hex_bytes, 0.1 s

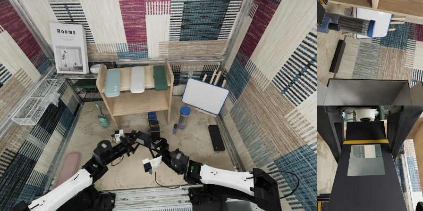R -39 657 289, -74 11 66, 3 -98 19, 92. L -109 661 324, 77 14 63, 1 -98 20, 61. Camera 900, 0 77 64, 100 0 0

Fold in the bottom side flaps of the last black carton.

7F58067D67D87FF8030007FF7FB7FD8008008005F7
